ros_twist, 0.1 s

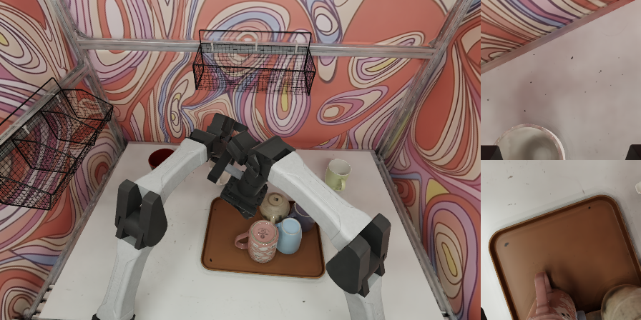R 306 -11 180, 12 33 -94, 94 -35 -1, 45. L 527 79 124, 61 -23 -76, -44 -89 -9, 31. Camera -85 -11 790, 69 5 -72, 6 -100 -1

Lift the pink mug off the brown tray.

right_twist: {linear: {x: -0.023, y: 0.051, z: -0.072}, angular: {x: -0.23, y: -0.13, z: 0.19}}
right_gripper: {position: 0.046}
left_twist: {linear: {x: -0.031, y: 0.027, z: 0.099}, angular: {x: -0.24, y: 0.02, z: 0.10}}
left_gripper: {position: 0.031}
